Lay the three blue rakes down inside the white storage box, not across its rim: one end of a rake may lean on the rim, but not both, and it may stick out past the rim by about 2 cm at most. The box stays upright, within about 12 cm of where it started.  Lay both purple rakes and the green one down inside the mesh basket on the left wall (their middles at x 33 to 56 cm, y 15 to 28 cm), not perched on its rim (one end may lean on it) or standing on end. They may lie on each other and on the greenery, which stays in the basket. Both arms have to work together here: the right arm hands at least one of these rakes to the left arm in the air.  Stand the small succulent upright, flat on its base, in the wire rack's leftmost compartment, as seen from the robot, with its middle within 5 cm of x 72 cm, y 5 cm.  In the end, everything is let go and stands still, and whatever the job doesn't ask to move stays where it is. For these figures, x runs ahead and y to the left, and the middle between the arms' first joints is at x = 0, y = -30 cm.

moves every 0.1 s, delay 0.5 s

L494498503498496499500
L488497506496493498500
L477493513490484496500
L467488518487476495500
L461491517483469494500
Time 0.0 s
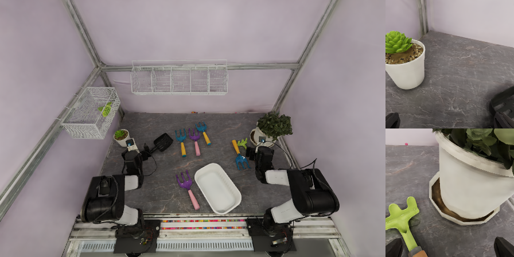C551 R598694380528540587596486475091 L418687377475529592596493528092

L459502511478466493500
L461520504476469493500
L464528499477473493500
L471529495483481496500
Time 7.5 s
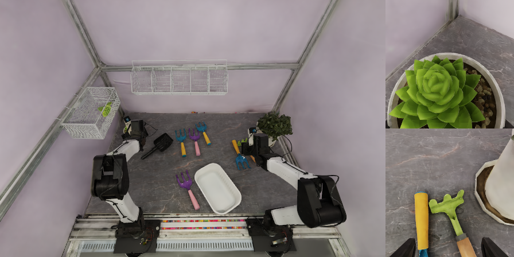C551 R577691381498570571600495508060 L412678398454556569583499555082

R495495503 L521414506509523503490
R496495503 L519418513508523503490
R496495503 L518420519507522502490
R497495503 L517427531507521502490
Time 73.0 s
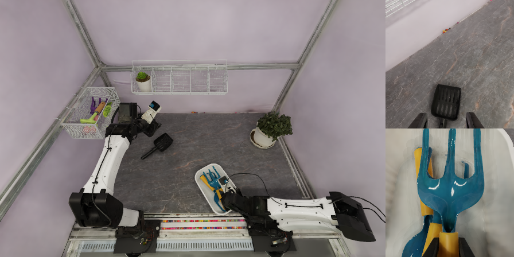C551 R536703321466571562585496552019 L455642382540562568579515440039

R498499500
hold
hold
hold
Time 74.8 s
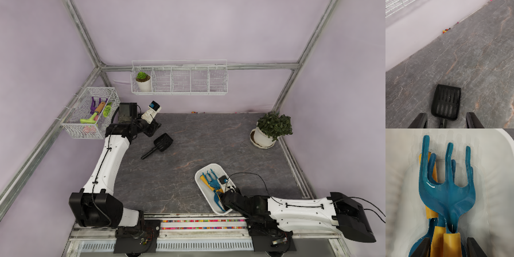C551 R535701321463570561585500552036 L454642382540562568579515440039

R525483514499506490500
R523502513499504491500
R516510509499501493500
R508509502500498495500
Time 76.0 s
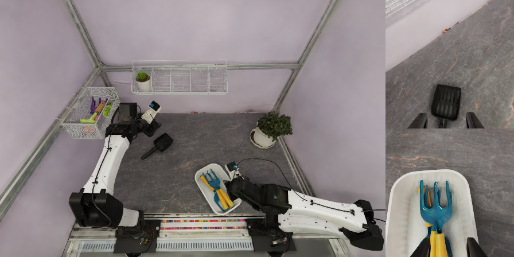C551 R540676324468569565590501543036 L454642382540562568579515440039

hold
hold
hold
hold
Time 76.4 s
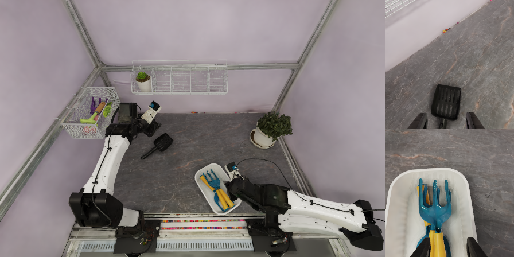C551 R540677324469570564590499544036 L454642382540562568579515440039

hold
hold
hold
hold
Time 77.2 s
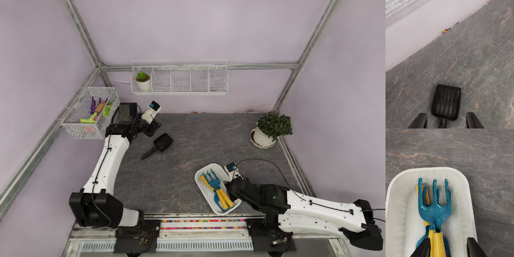C551 R540678324469570564590499544036 L454642382540562568579515440039

done
